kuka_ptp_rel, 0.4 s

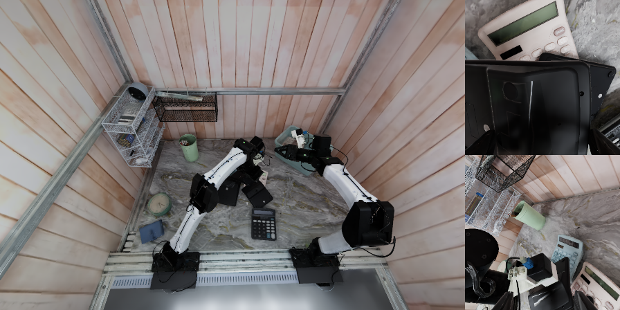R joints 0 86 68 -14 -50 22, 408 -173 271, 54 78 -33, 40 -58 -71, 50. L joints -41 138 141 -83 7 2, 359 -42 133, 6 -19 -98, -70 -71 10, 80. Camera -120 66 893, 63 -2 -78, -3 -100 0

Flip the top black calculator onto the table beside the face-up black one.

R: PTP_REL {A1 7.76, A2 -6.27, A3 -4.21, A4 2.21, A5 1.56, A6 23.88}
R: GRIP(50.0)
L: PTP_REL {A1 5.62, A2 -8.67, A3 -4.02, A4 0.93, A5 13.33, A6 -1.95}
L: GRIP(55.2)
